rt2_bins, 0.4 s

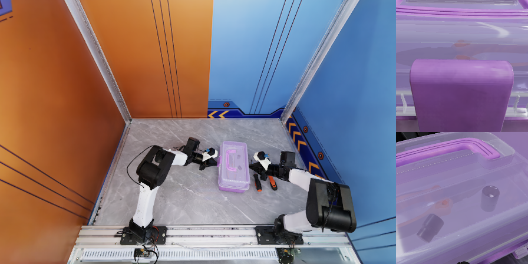R 303 -222 97, 44 78 -44, 86 -50 -4, 0. L 337 -45 62, -13 -93 -34, -99 13 2, 0. Camera -126 57 880, 65 0 -76, 0 -100 0

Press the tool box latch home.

0 129 130 128 128 128 127 254 127 118 127 127 128 130 254
